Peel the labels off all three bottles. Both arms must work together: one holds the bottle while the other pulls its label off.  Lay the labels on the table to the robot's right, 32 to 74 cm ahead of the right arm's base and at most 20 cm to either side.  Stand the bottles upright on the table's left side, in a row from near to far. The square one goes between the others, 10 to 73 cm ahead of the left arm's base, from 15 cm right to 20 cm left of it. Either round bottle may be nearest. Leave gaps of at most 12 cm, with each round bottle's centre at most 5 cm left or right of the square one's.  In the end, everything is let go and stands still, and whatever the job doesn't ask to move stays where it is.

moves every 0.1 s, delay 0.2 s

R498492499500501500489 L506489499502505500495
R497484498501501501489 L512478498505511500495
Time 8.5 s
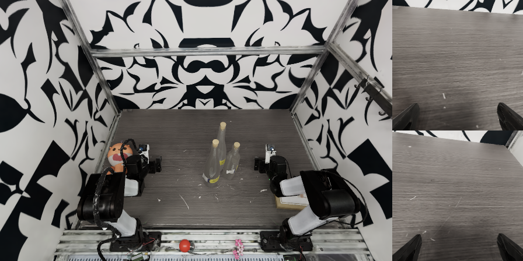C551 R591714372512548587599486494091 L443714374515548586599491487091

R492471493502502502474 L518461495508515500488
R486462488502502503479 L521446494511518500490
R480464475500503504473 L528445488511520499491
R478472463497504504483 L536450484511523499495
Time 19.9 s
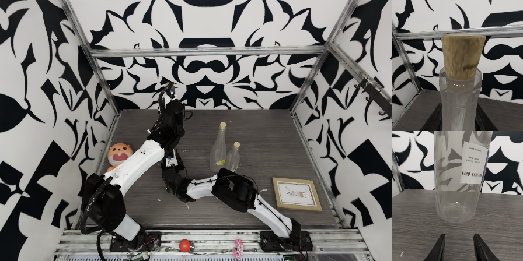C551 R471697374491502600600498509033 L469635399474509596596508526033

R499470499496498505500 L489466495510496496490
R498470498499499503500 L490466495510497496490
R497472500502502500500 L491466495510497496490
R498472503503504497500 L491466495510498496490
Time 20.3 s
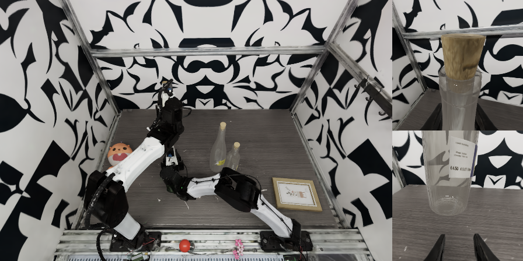C551 R470696374490507599599500510033 L467635400470509595595509529033

R497452504505505498500 L492469495509498496490
R498441504506505499500 L493475496508498496490
R497437501505502500500 L494481495506499497490
R496434497504500501500 L496486495504500498490
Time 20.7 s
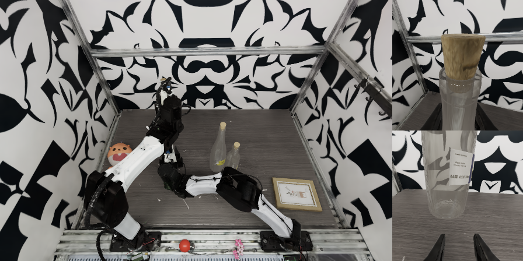C551 R470689376496504600600497505033 L466630400469505595595506531033

R497444496503499502500 L497490496503500498490
R497453496503499504500 L499493496
R498465495502498504500 L500496498
R498473495501498503500
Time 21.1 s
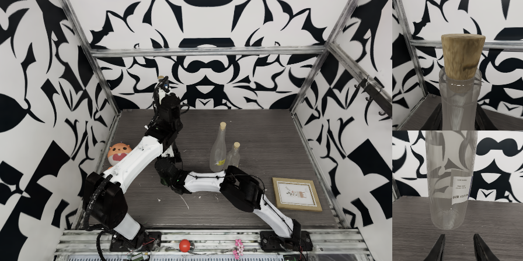C551 R470679376498502600600495502033 L465627399468502595595503532033

R497474495501498503500 L501502500
R497473495502497504500 L501502501
R497473495502498504500 L501502501
R497478496502498504500 L502502501
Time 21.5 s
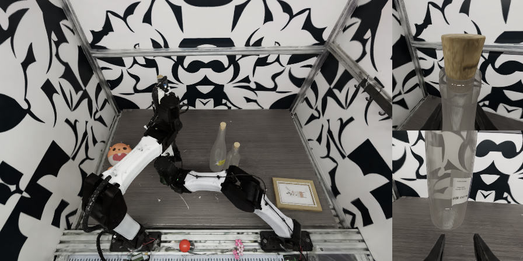C551 R470678376498503600600494502033 L465626399468501595595502532033

R497487498501498503500 L501502501
R498499499 L501502501
R498505501 L502502501
R499506501 L501502500
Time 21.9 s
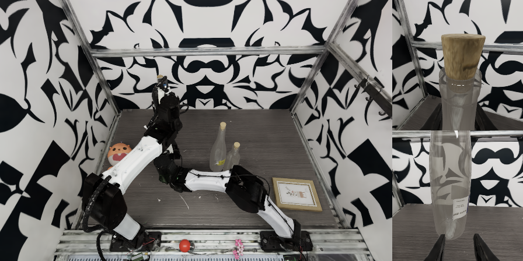C551 R469671375497500600600498503033 L465626399468501595595502532033

R499506501 L501502500
R500506501 L501502500
R500506501 L501502500
R500505501
